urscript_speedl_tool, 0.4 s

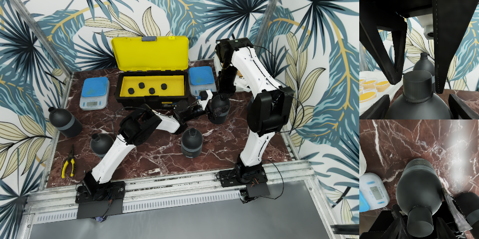R 177 657 519, 0 100 0, -8 0 -100, 44. L 178 700 516, 93 -24 28, 29 1 -96, 75. Camera 852, -2 86 51, 100 2 0

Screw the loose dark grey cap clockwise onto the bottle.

speedl(in_tool([0.000, 0.000, -0.001, 0.00, 0.00, -1.46]), a=5) # right
rq_move(130) # right
speedl(in_tool([0.001, 0.004, 0.002, -0.01, 0.00, 0.00]), a=5) # left
rq_move(54) # left
